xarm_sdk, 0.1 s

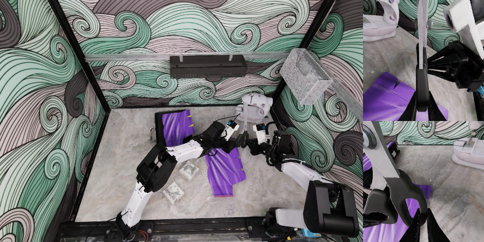R 368 -273 125, 75 39 -54, 33 -92 -21, 10. L 350 -205 138, 21 -87 -44, -83 -40 39, 15. Camera -116 75 884, 64 -1 -77, -2 -100 -1
right.set_servo_cartesian([367.7, -272.6, 124.9, -158.5, -54.7, 2.0])
right.set_gripper_position(90)
left.set_servo_cartesian([350.0, -205.0, 137.8, 138.0, -54.1, -28.2])
left.set_gripper_position(140)

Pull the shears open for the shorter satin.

right.set_servo_cartesian([367.6, -271.2, 125.1, -159.5, -55.1, 3.4])
right.set_gripper_position(0)
left.set_servo_cartesian([345.6, -191.0, 147.8, 146.0, -45.5, -38.5])
left.set_gripper_position(0)
